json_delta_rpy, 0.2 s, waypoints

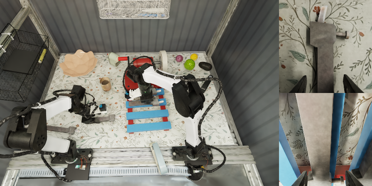R 288 -90 80, 3 -16 -99, 100 5 2, 49. L 200 193 33, 2 -49 -87, -100 -6 2, 54. Camera -177 -38 863, 54 -1 -84, -2 -100 -1

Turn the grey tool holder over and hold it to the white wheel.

{"right": {"position": {"x": -5.9, "y": -1.0, "z": 50.9}, "rotation": {"roll": 9.1, "pitch": 1.8, "yaw": 0.6}}, "left": {"position": {"x": -0.8, "y": -0.1, "z": -13.1}, "rotation": {"roll": 0.0, "pitch": -0.6, "yaw": 0.1}, "grip": 0.55}}
